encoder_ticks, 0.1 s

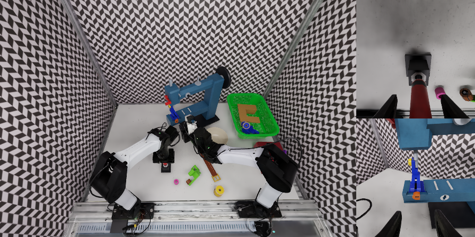R joints 50 99 56 32 23 5, 375 42 210, 87 44 -20, 45 -89 -1, 50. L joints -35 90 64 -64 -1 -34, 218 155 95, 0 0 -100, -1 -100 0, 57. Camera -120 72 884, 63 1 -78, -1 -100 -2
2621,3179,2679,2416,2306,2105,50,1649,3068,2772,1319,2039,1661,57

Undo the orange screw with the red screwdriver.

2621,3179,2679,2416,2306,2105,48,1649,3068,2772,1319,2039,1660,17
